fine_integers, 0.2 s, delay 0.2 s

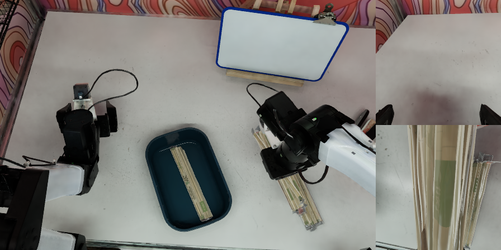R 228 -145 102, 3 -2 -100, 37 -93 3, 23. L 370 331 74, 87 24 -42, 21 -97 -11, 91. Camera -14 58 838, 42 2 -91, 7 -100 1
22833,-14549,10229,30624,5875,482,2308,37016,33145,7387,-24776,-1800,-15553,9140

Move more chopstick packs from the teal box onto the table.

23491,-21033,9839,30846,6492,1174,1794,37024,33149,7405,-24771,-1805,-15561,9140
